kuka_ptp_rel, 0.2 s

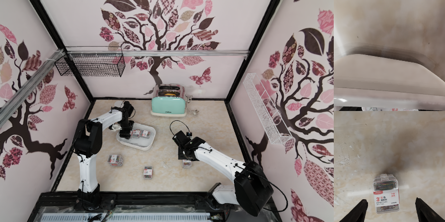R joints 38 76 48 -51 16 41, 219 -188 95, 30 -10 -95, -9 -99 8, 69. L joints -14 123 91 -54 -1 -101, 403 197 32, 6 0 -100, 100 -8 6, 69. Camera -117 -63 890, 64 0 -77, 0 -100 0

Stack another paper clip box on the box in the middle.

R: PTP_REL {A1 -8.89, A2 -5.53, A3 -0.48, A4 2.13, A5 -8.00, A6 -0.12}
R: GRIP(93.3)
L: PTP_REL {A1 -0.47, A2 -1.76, A3 6.87, A4 -8.79, A5 0.41, A6 4.39}
L: GRIP(50.1)
